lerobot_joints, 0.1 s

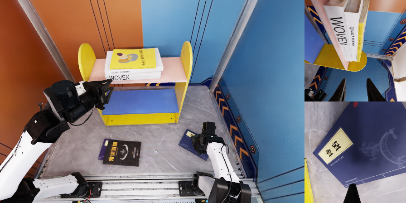R joints -11 60 33 -43 -10 65, 218 -318 60, 37 10 -92, -89 -25 -38, 0. L joints -41 68 95 -36 -10 -97, 281 98 488, 85 -50 -16, 18 0 98, 33. Camera -128 -65 873, 64 0 -77, -1 -100 0
{"right_j1.pos": -11.1, "right_j2.pos": 60.2, "right_j3.pos": 33.0, "right_j4.pos": -43.5, "right_j5.pos": -10.0, "right_j6.pos": 64.7, "right_grip.pos": 0, "left_j1.pos": -40.6, "left_j2.pos": 68.0, "left_j3.pos": 95.1, "left_j4.pos": -36.1, "left_j5.pos": -9.6, "left_j6.pos": -97.4, "left_grip.pos": 35}

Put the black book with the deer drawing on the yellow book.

{"right_j1.pos": -11.1, "right_j2.pos": 60.2, "right_j3.pos": 33.0, "right_j4.pos": -43.5, "right_j5.pos": -10.0, "right_j6.pos": 64.7, "right_grip.pos": 1, "left_j1.pos": -37.5, "left_j2.pos": 70.5, "left_j3.pos": 86.9, "left_j4.pos": -44.2, "left_j5.pos": -9.0, "left_j6.pos": -96.9, "left_grip.pos": 29}
